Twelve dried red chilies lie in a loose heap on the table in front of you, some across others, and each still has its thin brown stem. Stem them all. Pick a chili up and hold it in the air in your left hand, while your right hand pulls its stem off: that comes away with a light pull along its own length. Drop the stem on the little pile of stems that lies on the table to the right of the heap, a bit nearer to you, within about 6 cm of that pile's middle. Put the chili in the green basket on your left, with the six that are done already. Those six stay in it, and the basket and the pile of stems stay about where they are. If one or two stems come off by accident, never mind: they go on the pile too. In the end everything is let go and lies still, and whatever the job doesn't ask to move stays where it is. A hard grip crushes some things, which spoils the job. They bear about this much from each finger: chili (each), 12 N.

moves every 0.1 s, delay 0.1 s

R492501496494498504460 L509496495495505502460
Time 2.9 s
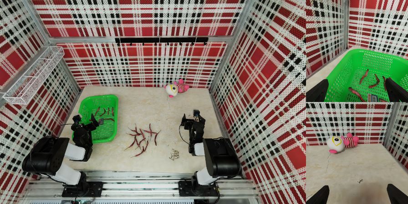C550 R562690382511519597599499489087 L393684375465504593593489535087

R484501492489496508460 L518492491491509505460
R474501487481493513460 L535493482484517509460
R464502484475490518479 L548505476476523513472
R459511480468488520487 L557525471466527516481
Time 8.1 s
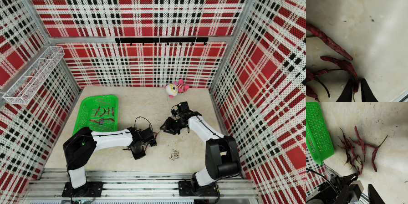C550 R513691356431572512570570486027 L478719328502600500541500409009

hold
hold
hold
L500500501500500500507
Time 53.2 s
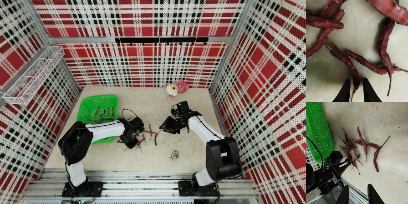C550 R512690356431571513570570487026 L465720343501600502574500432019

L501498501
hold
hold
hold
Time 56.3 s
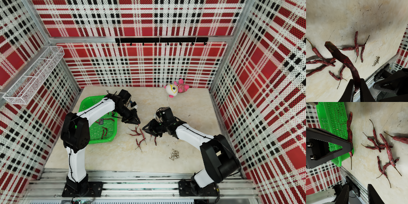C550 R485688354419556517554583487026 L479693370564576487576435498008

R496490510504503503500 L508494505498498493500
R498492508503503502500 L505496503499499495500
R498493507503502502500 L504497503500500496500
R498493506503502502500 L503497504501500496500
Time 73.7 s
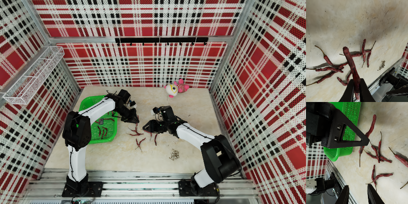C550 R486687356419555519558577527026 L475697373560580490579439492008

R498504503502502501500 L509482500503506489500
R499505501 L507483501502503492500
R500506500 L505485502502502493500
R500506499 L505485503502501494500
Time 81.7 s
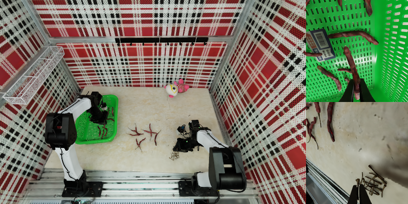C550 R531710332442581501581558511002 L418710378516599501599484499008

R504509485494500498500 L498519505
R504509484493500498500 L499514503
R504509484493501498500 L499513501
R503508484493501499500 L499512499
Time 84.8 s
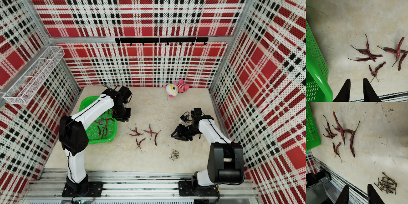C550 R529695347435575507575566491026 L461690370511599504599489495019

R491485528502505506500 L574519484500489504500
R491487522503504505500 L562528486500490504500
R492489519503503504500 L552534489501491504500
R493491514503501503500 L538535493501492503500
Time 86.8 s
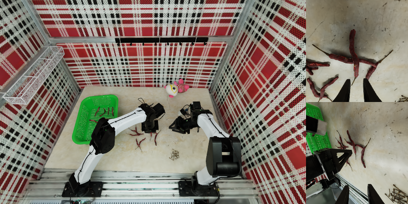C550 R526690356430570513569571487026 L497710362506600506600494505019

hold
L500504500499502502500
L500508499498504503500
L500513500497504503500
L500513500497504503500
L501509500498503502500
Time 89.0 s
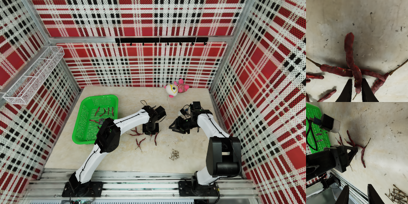C550 R526690356430570513569571487026 L496718362500600501600500502011

hold
hold
hold
hold
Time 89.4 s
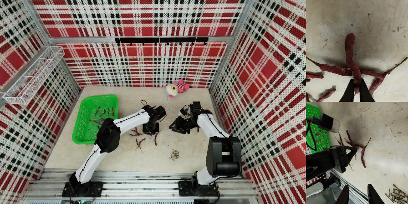C550 R526690356430570513569571487026 L497718362500600501600500502007

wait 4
L500494500
L500486500
R491499500502500501500 L499471501499500494500
R482499499503499502500 L497461500498501488500
R466497499505499504500 L489452502496502477500
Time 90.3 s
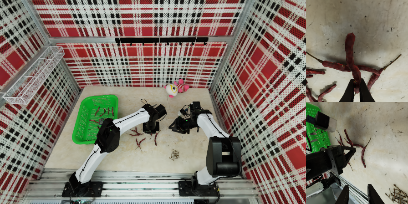C550 R524690356430570512569571488026 L497715361502600500600498501007

R456494501508499506500 L483438507496503466500
R444489504511500508500 L477436518497503457500
R438486509514501510500 L477441524498504453500
R439485512514502511500 L480457521498507455500
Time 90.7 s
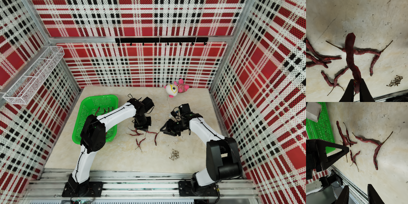C550 R510691353426567510567574494026 L488702363526596493597474504007

R444484515514504511500 L484468516499509458500
R453483517514505510500 L492474509500509465500
R459485517512505509500 L496473506502508469500
R469489516510505507500 L503471503505507477500
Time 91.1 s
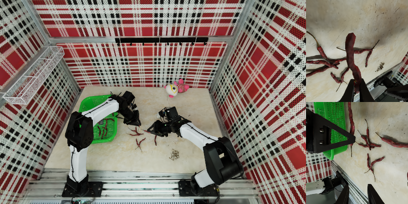C550 R492689352421559514560580503026 L478699369555582486583445506007

R476493515508505506500 L505473501506505483500
R487494513506504504500 L506476499506504488500
R493494511505504503500 L504478500505502491500
R497495509504503502500 L502480500505501493500
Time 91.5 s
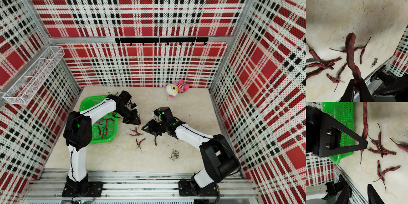C550 R485688354419555517557582506026 L479696369564575484577436503007

R498495507504503502500 L502481501505501493500
R498496506504502502500 L501483501505501494500
R498496506504502502500 L501489502503500496500
R499497504503501501500 L500497502
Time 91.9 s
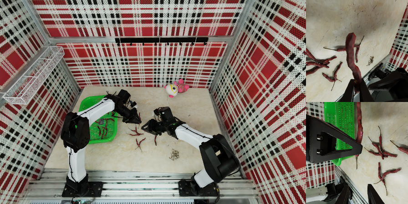C550 R485687355418554519556582506026 L480692369567573486573432499007

R500498502 L499503500
L499504500
L499504500
L500502500
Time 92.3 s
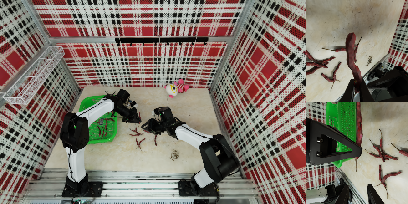C550 R484687356418553521556583507026 L480691369568572487572431499007

L500502500
L500502501
L500502500
L500502501
L500502500
hold
R494502505
R488504511499499500500
R483507514498498500500
R480506517
R482501513500498500500
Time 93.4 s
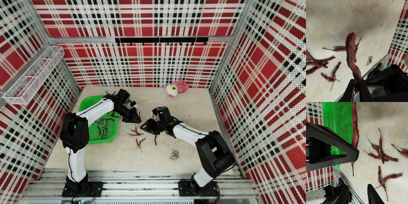C550 R482690358419555518557582506026 L480691369568572487572431500007

R484498510
R487497509501499501500
R489500508500499500500
R490502508
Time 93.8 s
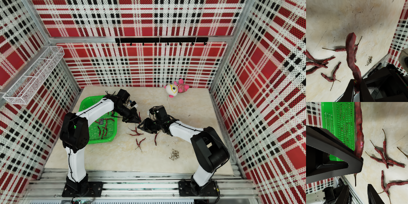C550 R478692359418556516557582507026 L480691369568572487572431500007

R490501508
R493499507
R494497508
R495495508
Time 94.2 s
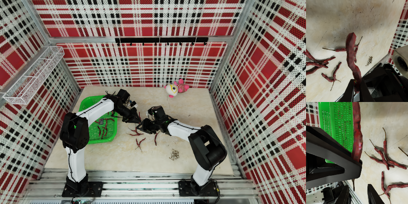C550 R477693359419556515558581506026 L480691369568572487573431500007

R495495508
R496496508
R496497507
R496497506
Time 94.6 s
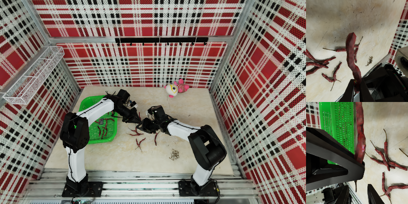C550 R476693360419556515557582507026 L480692369568572487573431500007

R498498504
R499499502
hold
hold
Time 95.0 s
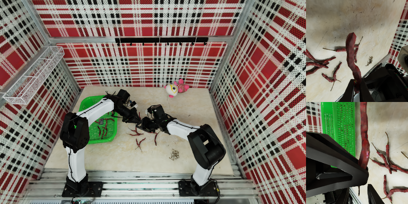C550 R475692361418555516557582507026 L480692369568572487573431500007

hold
R500500500499499500479
R500500500499499500479
R500500500499499500490
hold
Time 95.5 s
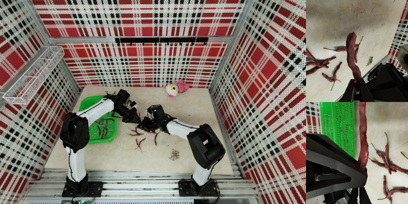C550 R475692361419556516557582506002 L479692369568572487573432500007

hold
hold
hold
hold
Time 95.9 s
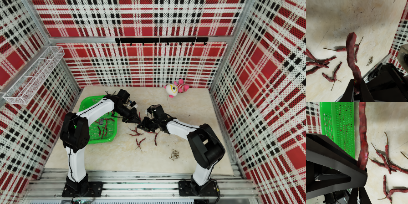C550 R475692361419556516558582506002 L479692369568572487573432500007

hold
hold
R499499498
R499499497
R499500495
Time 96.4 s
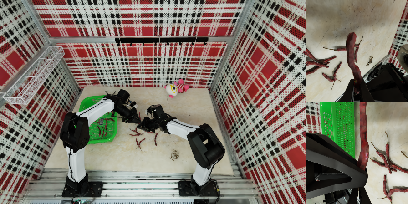C550 R475692361419556515557582506002 L479692369568572487573432500007

R499501493
R499502489
R498503486
R506498484
R515494484
R529491480499500498500 L490496503502500502500
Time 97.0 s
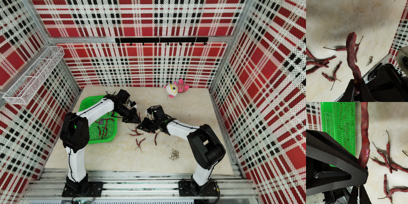C550 R476692359418555514556582507002 L480692369568572487573431500007

R542490480499500496500 L480493504501500505500
R557501475497499491500 L461490506502499510500
R566512468494498487500 L445489507502498515500
R570525458492496484500 L427493505502498520500
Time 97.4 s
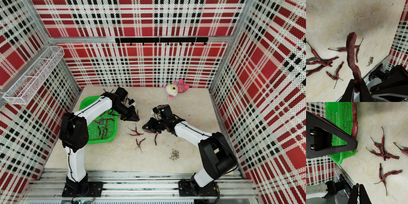C550 R487686356418555515557582509002 L475689372566574490575433498007

R571533450490494482500 L417494503502499523500
R571536446490493482500 L410496501503500525500
R571536445490492482500 L407497500503501526500
R568536445490491483500 L407501499503502527500
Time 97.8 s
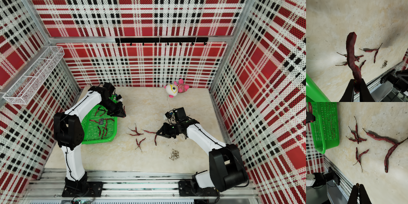C550 R508691347426567512568573507002 L451688379552586496586448500007

R563535445490491483500 L408501498503502527500
R553538447490491484500 L416518498502502527500
R545540450491491485500 L425533497502502527500
R534540457492492487500 L446548495501502521500
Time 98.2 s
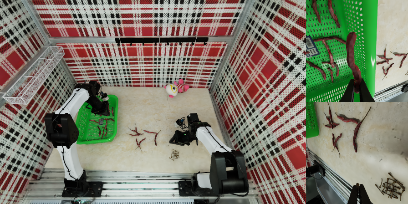C550 R526700338435576506576565506002 L425691382531595502595469500007

R527538463493493489500 L464555495500502515500
R519533470493494491500 L478548500502502509500
R514529475494496494500 L485542503503502506500
R510521481495498495500 L488536503502501504500
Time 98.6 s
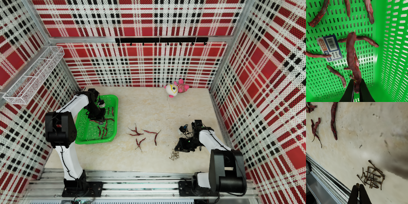C550 R533708331440580500580560509002 L415706380518598500598482499007

R507515483495499496500 L490531500501500503500
R505511485495499496500 L491520498500500503500
R505510484494500496500 L492512496499500503500
R505510483493500496500 L493508495498500503500
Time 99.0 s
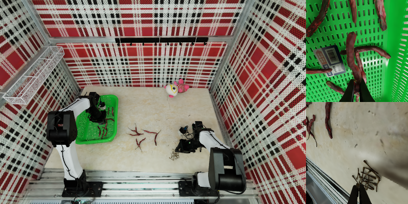C550 R534710331441581501580559511002 L414713382518598503598483498007

R505510483493500496500 L493507492497500503500
R504508485493500497500 L493507490496500503500
R503505488495500498500 L494507490496500502500
R502502492496500499500 L495507490496500502500
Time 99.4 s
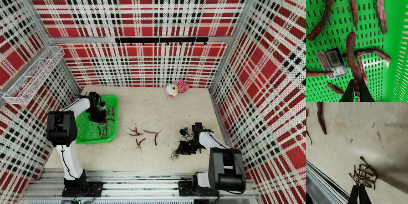C550 R535712328443582498582557509002 L414714383517599504599484497007

R501501495 L496505493497500501500
L498503495
L499501497
L500500498
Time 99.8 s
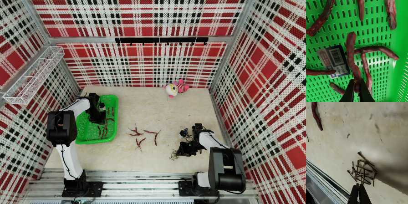C550 R535713326444583495582556508002 L412715381515599502599485498007

hold
hold
hold
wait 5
R499499501501500500525 L500499501500500500513
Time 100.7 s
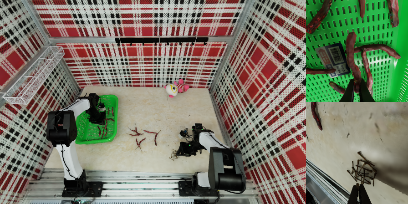C550 R535713326444583495582556507002 L412715381515599501599485498007

R499499501501500500525 L500499501500500500513
R499499501501500500515 L500499501501500500508
hold
L500499502
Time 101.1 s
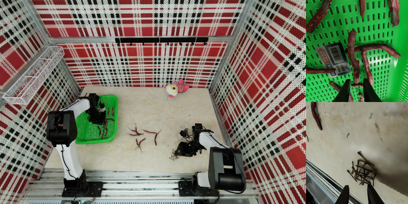C550 R535713326444583495582556507026 L412715380515599501599485498019

L501499502
R500493502501502501500 L501487502501496500500
R499487503501503502500 L502476502500492500500
R497477506500504503500 L505456501500485500500
R495470510500506505500 L507438501500480500500
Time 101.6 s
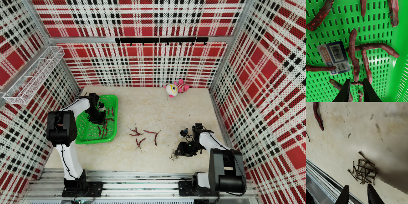C550 R535712326444583496582556507026 L412713381515599501599485501019

R491464519500508506500 L525428495499474501500
R486463524499509507500 L542423489499469501500
R481466532498510508500 L567444481497467501500
R477470537498510508500 L580467476495464500500
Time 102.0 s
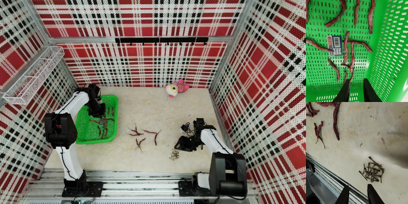C550 R533702333440580503580560503026 L420695383514599506596485523019

R476477538496510508500 L582488475494461501500
R478481540497511508500 L581497479495458501500
R480483539499510508500 L579499485497457502500
R481484537500509507500 L579503489498456502500
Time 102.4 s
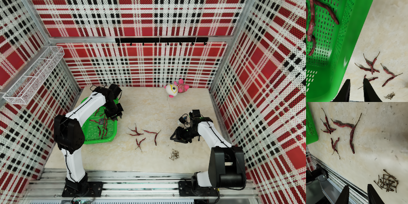C550 R527695343436576506576565495026 L449690375513599504585486550019

R483485533501508506500 L577514490497457502500
R485486530501507505500 L574522488497457503500
R488489525501505505500 L561531489497460503500
R489491522501504504500 L551536492498462503500
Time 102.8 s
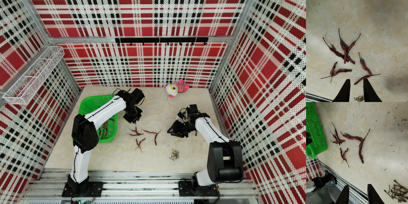C550 R523692351433573510573568489026 L476694371511599505564489576019

R492493516501502503500 L536537495499471502500
R493494511502501502500 L529535500501479501500
R495495509502500502500 L520526502502487501500
R495496508 L516521502503492501500
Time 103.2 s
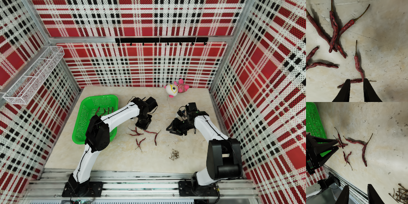C550 R522691354432573511571569486026 L488706367508600504544493590019

R496496507 L511513501502495501500
R496496508 L508507500502497501500
R496496507 L504504499
R497498504 L502503500
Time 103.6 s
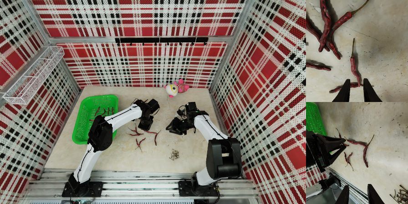C550 R522691355431572512571570486026 L491710368508600505539492592019

R499499502 L502503499
L502503499
L502503498
L502502498
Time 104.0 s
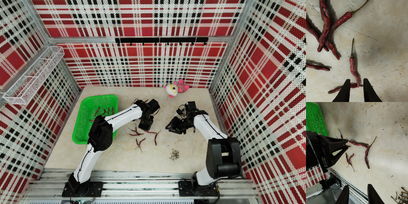C550 R521690356431571512570570487026 L491710368507600506538492592019

hold
hold
hold
hold
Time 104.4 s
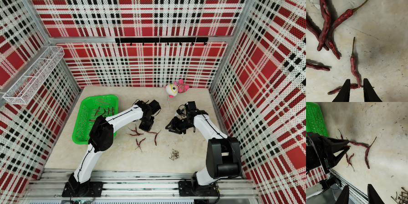C550 R521690356431571512570570487026 L492711368506600507538492592019

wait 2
L498505499499501502500
L497510498498503505500
L496516497497503506500
L495520495496502506500
L495520494495502505500
L496517495496502504500
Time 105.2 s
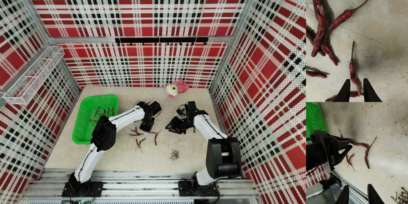C550 R521690356431571512570570487026 L491715368502600505539495592019

L497512496497502503500
L498508496497502502500
L498504497498502502500
L498502497
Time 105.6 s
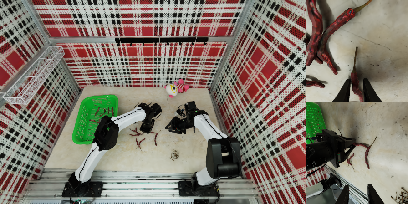C550 R521690356431571512570570487026 L491719368500600502539498592019

L498501496
L497501496
L497501496
L497502496
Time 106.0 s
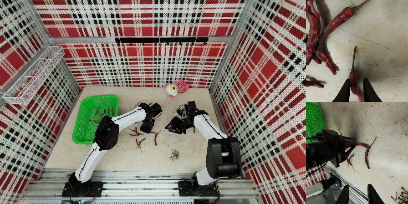C550 R521690356431571512570570487026 L491719368500600502539498592019

L498502496
L498502497
L499501498
hold
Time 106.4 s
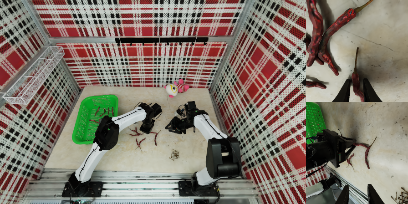C550 R521690356431571512570570488026 L490720367499600501540499592019

hold
hold
hold
L501500500500500499488
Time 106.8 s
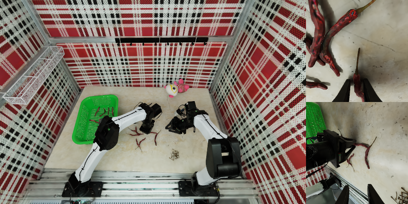C550 R521690356431571512570570488026 L490720367498600501541500591019

L501500500500500499488
L501500500501500499495
hold
hold
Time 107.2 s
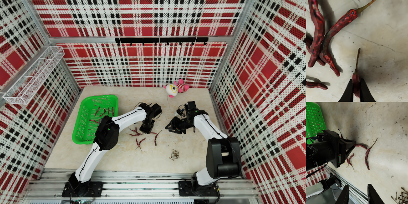C550 R521690356431571512570570488026 L490720367498600501541500591008

hold
hold
hold
hold
hold
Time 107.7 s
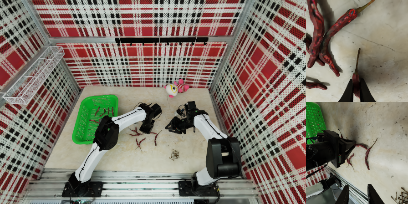C550 R521690356431571512570570488026 L490720367499600501541499591008

hold
L500491500
L500482500
L500469499501506497500
L499457499503513493500
